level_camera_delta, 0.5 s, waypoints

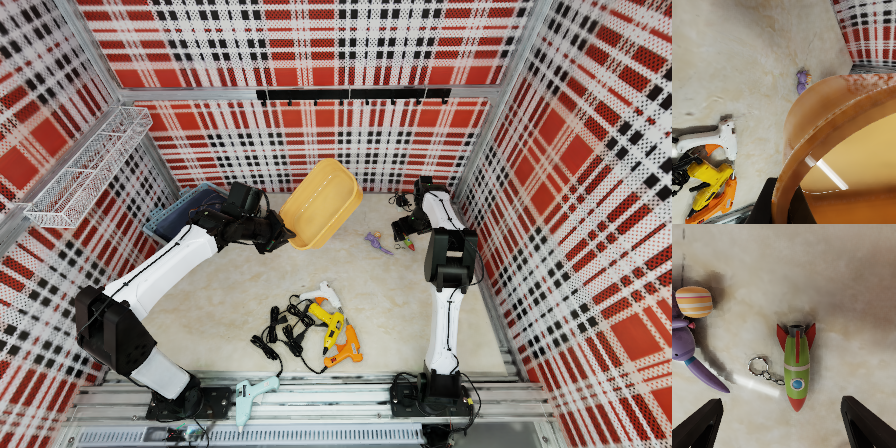R 250 819 625, -11 98 14, 93 5 37, 86. L -129 640 487, 59 71 38, 59 -70 40, 5. Camera 881, 0 77 64, 100 0 0

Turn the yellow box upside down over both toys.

R455387470529510538501 L500500500500500500495
